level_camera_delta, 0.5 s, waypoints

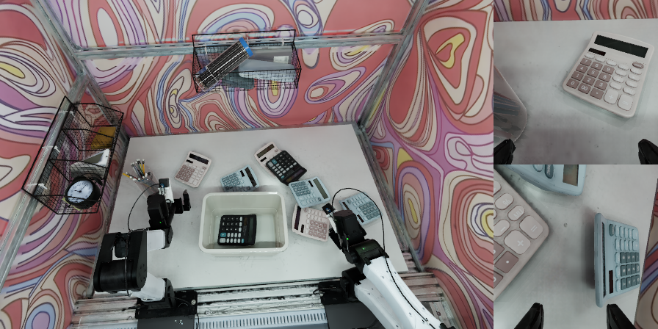R 326 916 353, 23 73 64, 77 -54 34, 46. L -312 917 491, -5 44 90, 100 2 5, 95. Camera 997, -2 83 56, 100 2 0

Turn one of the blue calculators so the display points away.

R520510523508504494501 L500500500
